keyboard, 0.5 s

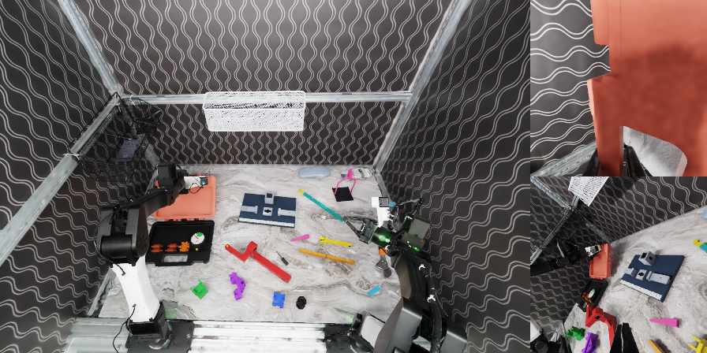R 252 649 375, -75 16 64, 53 72 44, 0. L -373 753 663, -2 56 83, 1 83 -56, 19. Camera 870, -2 75 66, 100 3 0

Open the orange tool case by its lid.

L> f34 w12 k12 x5
